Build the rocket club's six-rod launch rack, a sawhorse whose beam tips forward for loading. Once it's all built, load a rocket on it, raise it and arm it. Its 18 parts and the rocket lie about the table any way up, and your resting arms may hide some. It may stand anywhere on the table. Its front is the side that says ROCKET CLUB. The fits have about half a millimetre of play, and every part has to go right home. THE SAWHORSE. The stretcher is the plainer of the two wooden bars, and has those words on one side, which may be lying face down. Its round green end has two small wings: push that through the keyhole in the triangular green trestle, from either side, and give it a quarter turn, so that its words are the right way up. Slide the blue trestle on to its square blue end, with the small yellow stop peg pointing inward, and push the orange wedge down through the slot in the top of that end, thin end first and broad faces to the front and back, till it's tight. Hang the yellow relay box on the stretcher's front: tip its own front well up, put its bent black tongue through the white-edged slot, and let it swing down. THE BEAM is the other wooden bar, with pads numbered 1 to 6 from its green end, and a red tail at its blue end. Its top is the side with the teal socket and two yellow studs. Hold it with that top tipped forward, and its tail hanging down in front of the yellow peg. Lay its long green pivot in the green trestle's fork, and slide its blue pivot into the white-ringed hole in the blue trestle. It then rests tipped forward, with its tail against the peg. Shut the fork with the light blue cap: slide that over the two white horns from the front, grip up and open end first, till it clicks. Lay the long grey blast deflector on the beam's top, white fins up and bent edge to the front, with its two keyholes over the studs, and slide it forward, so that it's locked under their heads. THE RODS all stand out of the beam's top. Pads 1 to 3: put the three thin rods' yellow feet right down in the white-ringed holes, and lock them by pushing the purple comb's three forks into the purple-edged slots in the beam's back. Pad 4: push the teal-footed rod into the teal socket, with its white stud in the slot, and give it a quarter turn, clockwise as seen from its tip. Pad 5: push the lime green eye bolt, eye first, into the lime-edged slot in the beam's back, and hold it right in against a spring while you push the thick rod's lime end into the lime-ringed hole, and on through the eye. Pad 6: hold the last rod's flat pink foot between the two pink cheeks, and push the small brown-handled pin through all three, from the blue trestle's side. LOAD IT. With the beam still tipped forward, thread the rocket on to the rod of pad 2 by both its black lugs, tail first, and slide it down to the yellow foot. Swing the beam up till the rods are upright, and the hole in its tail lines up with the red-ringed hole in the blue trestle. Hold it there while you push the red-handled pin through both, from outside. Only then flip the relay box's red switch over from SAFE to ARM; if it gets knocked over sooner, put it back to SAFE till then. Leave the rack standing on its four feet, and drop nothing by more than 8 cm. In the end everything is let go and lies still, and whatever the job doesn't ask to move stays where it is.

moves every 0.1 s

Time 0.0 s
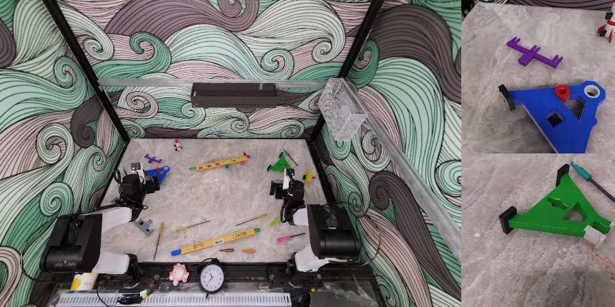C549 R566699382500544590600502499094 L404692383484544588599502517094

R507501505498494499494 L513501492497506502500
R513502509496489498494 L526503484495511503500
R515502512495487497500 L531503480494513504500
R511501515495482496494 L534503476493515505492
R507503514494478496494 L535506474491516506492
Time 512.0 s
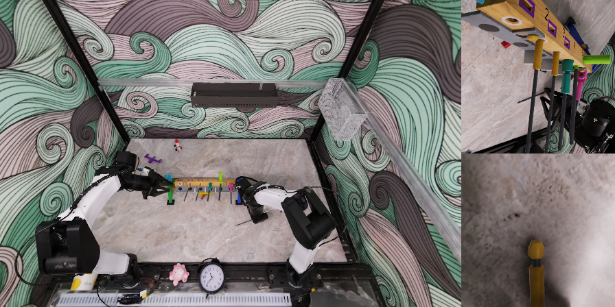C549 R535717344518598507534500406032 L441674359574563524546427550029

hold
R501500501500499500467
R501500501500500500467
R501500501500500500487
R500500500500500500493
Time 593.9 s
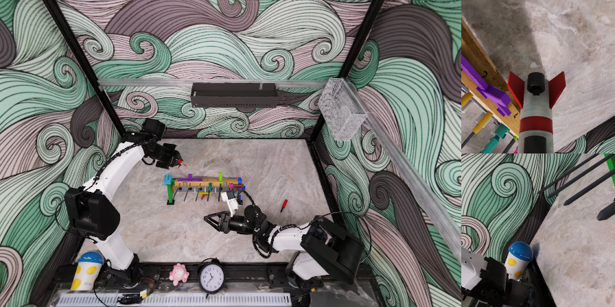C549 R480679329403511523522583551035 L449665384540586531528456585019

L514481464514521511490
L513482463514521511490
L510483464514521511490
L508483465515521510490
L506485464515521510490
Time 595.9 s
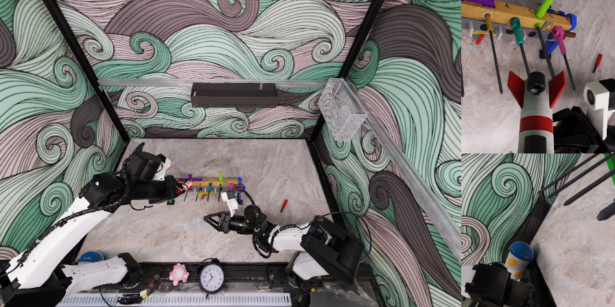C549 R480678329403511523522583551035 L461645338550576542584446498019

L495501492508506504490
L495500493508505503490
L496500493508506503490
L497501494507505503490
L497502497506503503490
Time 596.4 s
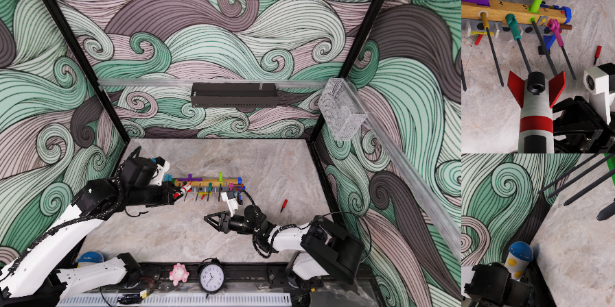C549 R480678329403511523522583551035 L461645335551574543585448489019

L498502500504502503490
L498503501503500502490
L498503502503500502490
L498503502503500502490
L498501502503500501490
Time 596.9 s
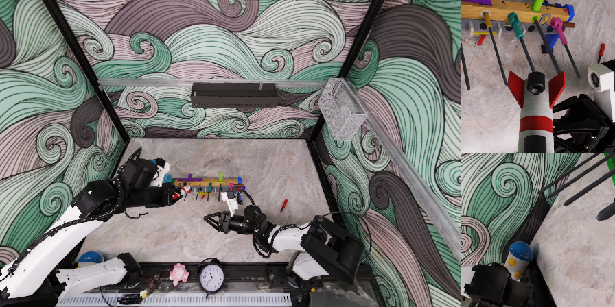C549 R480678329403511523522583551035 L460646334550575543586450487019

L499499502
L501497502
L502498502
L502498502
hold
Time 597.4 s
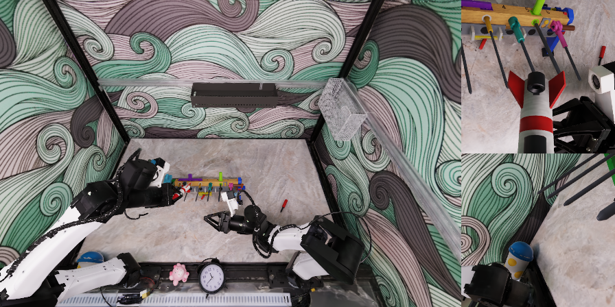C549 R480678329403511523522583551035 L460645334550574545586451486019

hold
L498499490504506502490
L496498481509511503490
L494501476511513505490
L493504477511512507490
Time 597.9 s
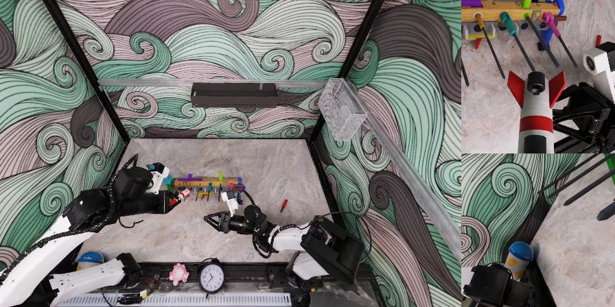C549 R480678329403511523522583551035 L460645329553572545585453475019

L494512485506507509490
L495521491502502512490
L495529496497496514490
L495537499493491516490
L493542502491485518490
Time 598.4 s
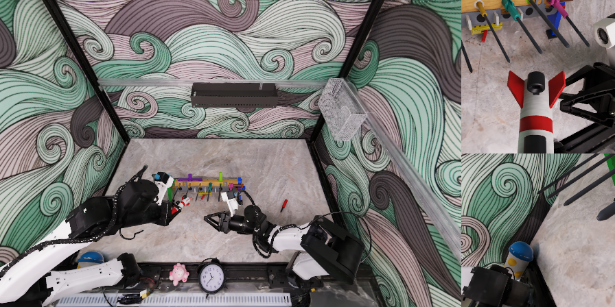C549 R480678329403511523522583551035 L460650324549575546587464466019

L490544503491481520490
L487542502494479521490
L485537503497479520490
L483526502499482515490
L482520503502483514490
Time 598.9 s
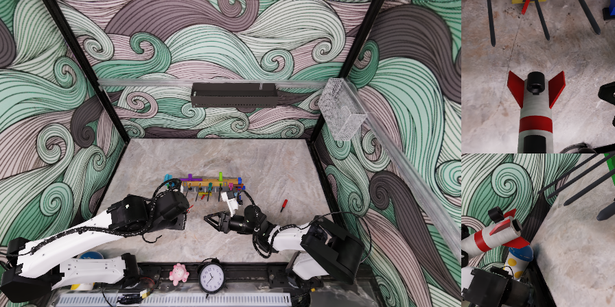C549 R480678329403511523522583551035 L461666325520587546598485486019

L482518502504485514490
L484519501504487514490
L484516502503488513490
L484510505502490509490
L485507507502492507490
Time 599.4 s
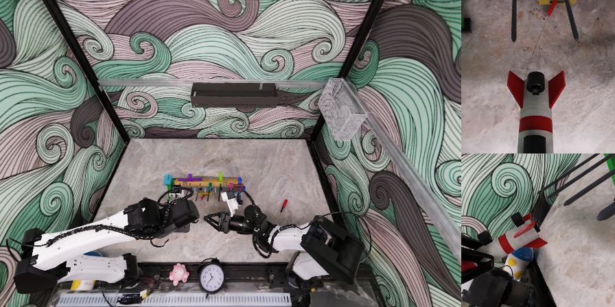C549 R480678329403511523522583551035 L459672325507586550600494495019

L486507508501494506490
L488508508501496506490
L489508510500496506490
L490506508500497505490
L491505505500498505490
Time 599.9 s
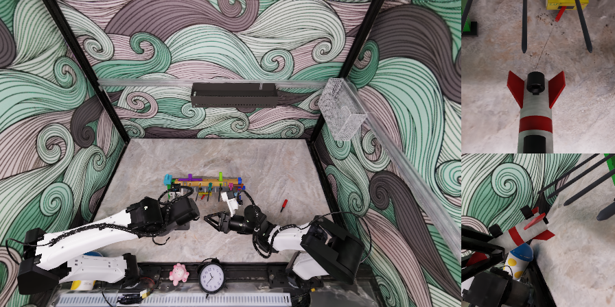C549 R480678329403511523522583551035 L458673328505586551600495498019

L492504502500498505490
L491503501500498505490
L491503501500498505490
L491503501500498505490
L491503501500498505490
L492503500499498504490
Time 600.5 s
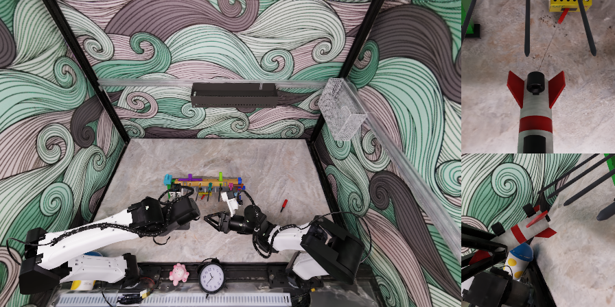C549 R480678329403511523522583551035 L458674328503586552600498498019

L493502500499499503490
L496501499
L498501499
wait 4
L501500501
L501501503501500500490
L501502504
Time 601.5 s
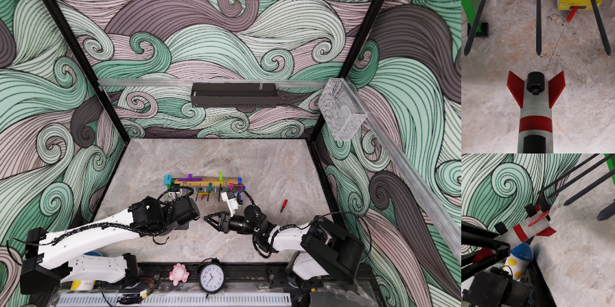C549 R480678329403511523522583551035 L456674328500586551600500499019

L501503505502499500490
L502502506
L503502506
L504502507503499499490
L504502507503500499490
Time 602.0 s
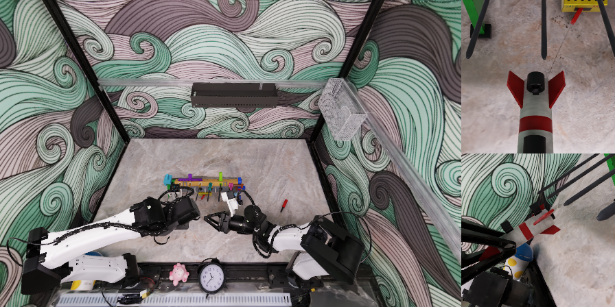C549 R480678329403511523522583551035 L456676329499585552600501500019

L504501506
L504499505
L504498504
L504499504
L503499503
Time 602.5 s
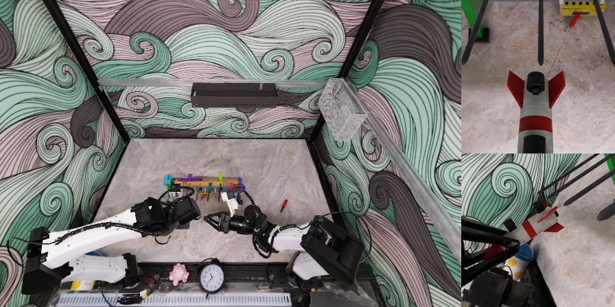C549 R480678329403511523522583551035 L456676330499585553600501500019

L502499502
hold
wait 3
L500500501
L500501502
L501501503
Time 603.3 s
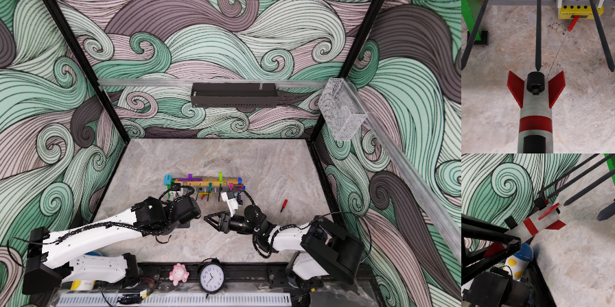C549 R480678329403511523522583551035 L457676331500584554600500500019

L501502502
L501502502
L501502502
L501503502
L501503502
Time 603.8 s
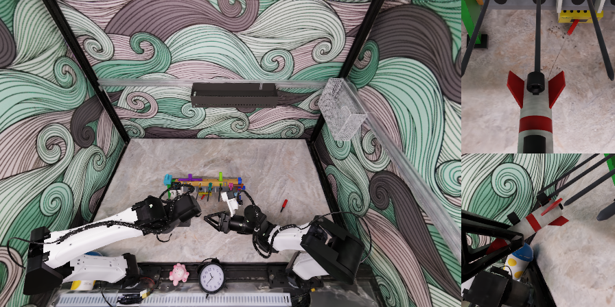C549 R480678329403511523522583551035 L457676333500584554600500501019

L501503501
L501503500
L501503499
L501503499
L500503499
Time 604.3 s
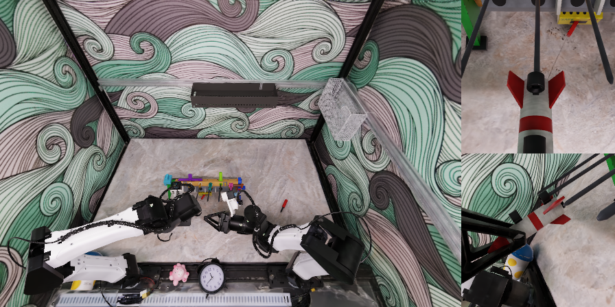C549 R480678329403511523522583551035 L457676333500584554600500500019

L500502499
L500502499
hold
hold
hold
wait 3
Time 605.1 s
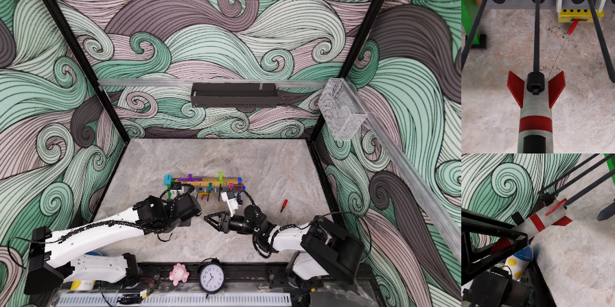C549 R480678329403511523522583551035 L457677333500584554600500500019

hold
L500501503
L500502506
L500504508501500500490
L501505509
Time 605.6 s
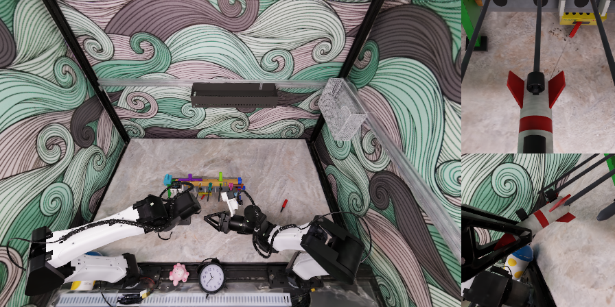C549 R480678329403511523522583551035 L456678334499584554600500501019

L502505509
L503504509
L503503507
L503503507
L502502508
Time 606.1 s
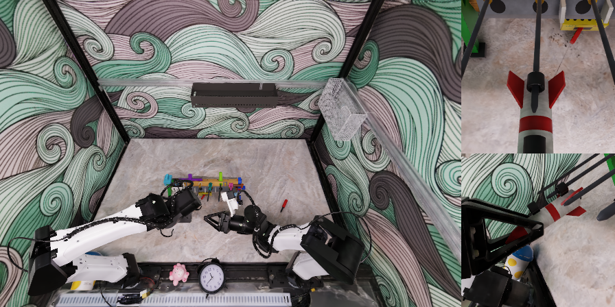C549 R480678329403511523522583551035 L456679338499584554600500501019

L502502507
L502501504
L502501501
hold
hold
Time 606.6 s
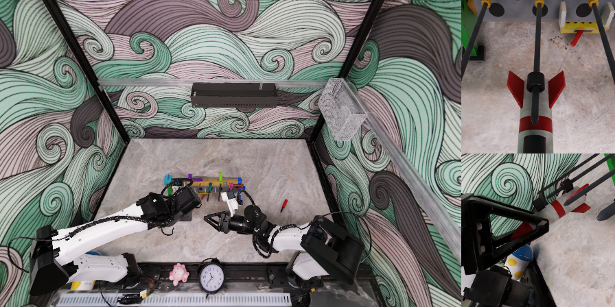C549 R480678329403511523522583551035 L456680339499584554600501500019

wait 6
L501500501
L500501502
L500502503
L500503504
L500503505
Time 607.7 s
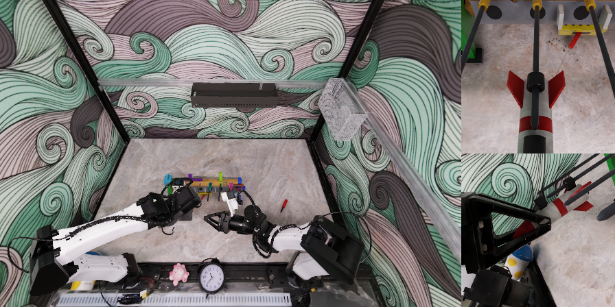C549 R480678329403511523522583551035 L457680339500584554600500500019

L500503505
L499503504
L499503504
L499502503
L500501502
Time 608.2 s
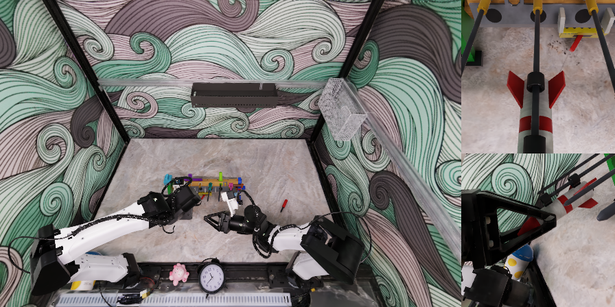C549 R480678329403511523522583551035 L457681341500584554600500500019

hold
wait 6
L500503506
L500506512
L500508516
L501509517
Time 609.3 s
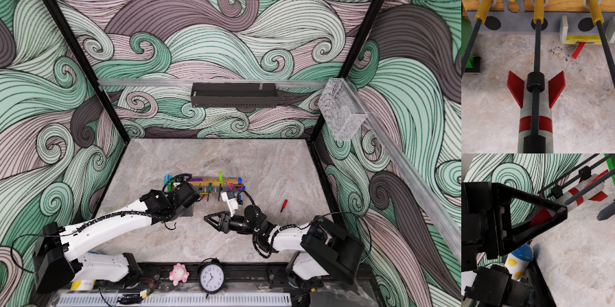C549 R480678329403511523522583551035 L457683344500584554600500501019

L501509517
L501509517
L501509516
L501508514
L501506511
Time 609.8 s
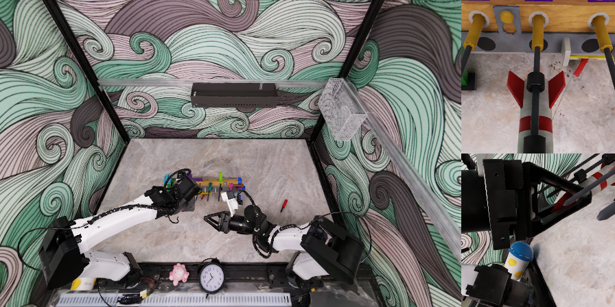C549 R480678329403511523522583551035 L457686350499584554600500501019

L501504507
L501503506
L501503507
L501504508
L502505509
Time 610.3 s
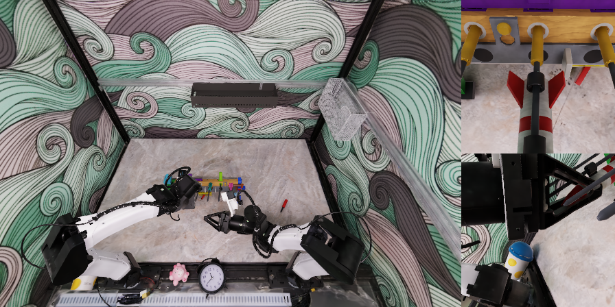C549 R480678329403511523522583551035 L457688354499584554600500501019

L502503507
L501502504
hold
hold
hold
L501500500500500499519
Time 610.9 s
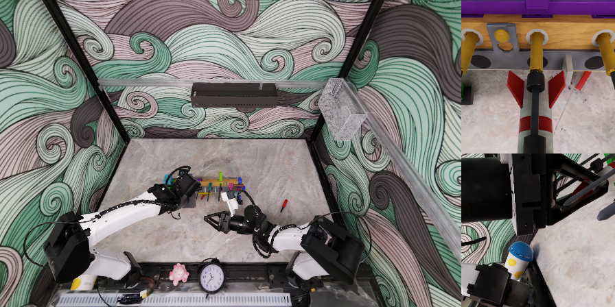C549 R480678329403511523522583551035 L457689355499584554600500500020

L501500500500500499519
L501500500500500499517
hold
hold
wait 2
R516501500500503497500 L500493496
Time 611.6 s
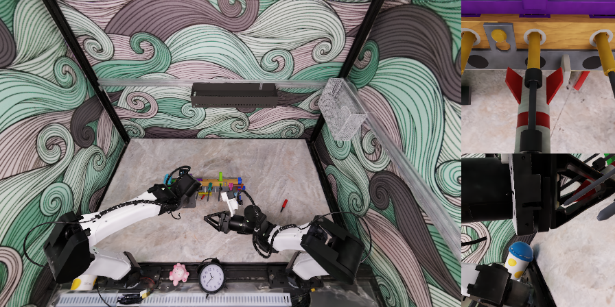C549 R480678329403511524522583551035 L457689355500584554600500500037

R531502500499506495500 L500487492
R544504500498508492500 L500481488
R534513499496505491500 L500480490
R533525499492505487500 L502474489
R536534499488506483500 L501472487
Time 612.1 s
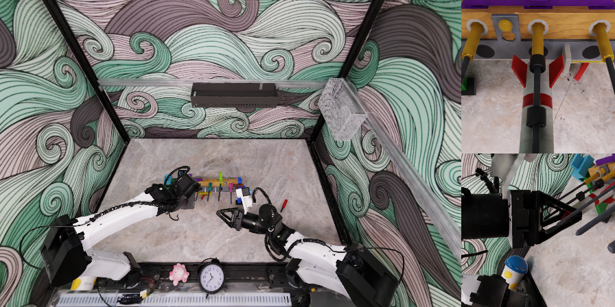C549 R494673332407511535529581551035 L457686352500585553600500500037

R538532497488506484500 L500472487
R539531501488509482500 L499477491
R537538504484510479500 L497484495
R538540508482512477500 L497489497
R538532511483514478500 L498489499
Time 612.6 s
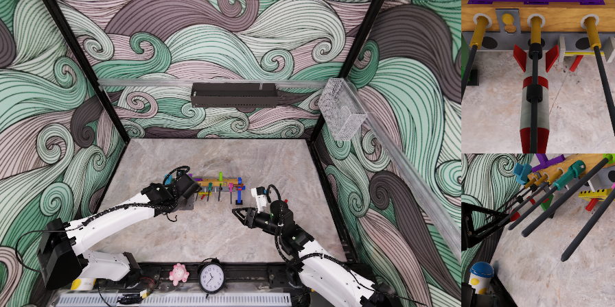C549 R509678336417531547550579536035 L457682349501586552600499500037

R538530511483514479500 L499489499
R539530511483514479500 L500488500
R541529512482514479500 L500489500
R541527511482513479500 L500492501
R541527511481513479500 L499497500
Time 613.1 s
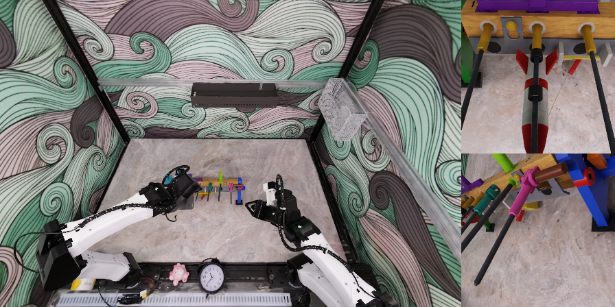C549 R522682343435553555569571514035 L457679349500584554600499501037

R541525509481512479500
R541524509481511480500
R542522509481511480500
R542522508481510481500
R542521507480510482500
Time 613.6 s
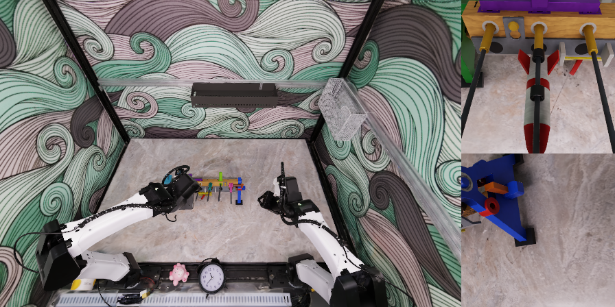C549 R539689352462578549584552484035 L457679349500584554600500501037

R543520507479509482500
R543520507478509483500
R543520506476508483500
R543520504475508484500
R540518502475507486500
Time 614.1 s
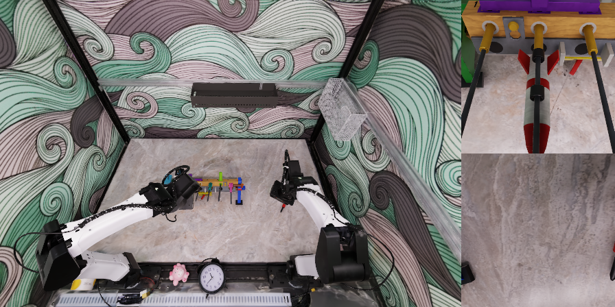C549 R554694361483593533588529463035 L457679349500584554600500501037

R536516499477505488500
R530514494479504490500
R520511489483502493500
R516510488484501494500
R515509488485501495500
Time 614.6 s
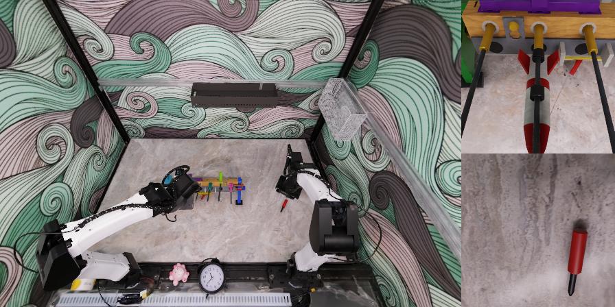C549 R563697365494598519588514455035 L457679349500584554600500501037

R515508491486502496500
R514508490486502496500
R511507489487501497500
R510507488487501497500
R510508488487501497500
